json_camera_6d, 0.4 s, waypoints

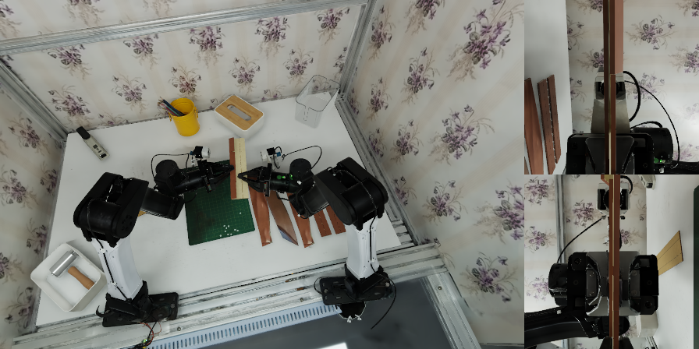R -61 7 851, -99 -13 11, 2 52 85, 2. L -99 -16 865, 94 -30 18, -1 -53 -85, 5. Camera 877, -1 -51 -86
{"right": {"position": [-0.061, 0.007, 0.851], "rotation": [0.166, -0.842, 0.513, 0.023, 0.523, 0.852], "gripper": 0.002}, "left": {"position": [-0.099, -0.016, 0.865], "rotation": [-0.348, -0.796, 0.495, -0.006, -0.527, -0.850], "gripper": 0.005}}

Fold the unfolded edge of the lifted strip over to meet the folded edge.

{"right": {"position": [-0.061, 0.007, 0.850], "rotation": [0.166, -0.844, 0.511, 0.023, 0.521, 0.853], "gripper": 0.026}, "left": {"position": [-0.098, -0.017, 0.864], "rotation": [-0.355, -0.792, 0.497, -0.006, -0.530, -0.848], "gripper": 0.000}}
